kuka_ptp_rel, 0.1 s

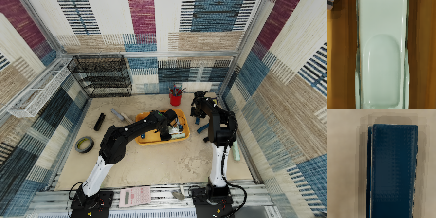R joints 0 127 99 -44 6 14, 498 -319 24, 29 -10 -95, -25 -97 2, 51. L joints -49 137 119 -61 7 33, 321 -91 35, 2 -22 -98, -99 -13 1, 25. Camera -50 -65 794, 63 0 -78, -2 -100 -1

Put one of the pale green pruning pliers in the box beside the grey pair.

R: PTP_REL {A1 -0.07, A2 0.04, A3 0.03, A4 -0.11, A5 -0.04, A6 -0.07}
R: GRIP(51.1)
L: GRIP(0.0)
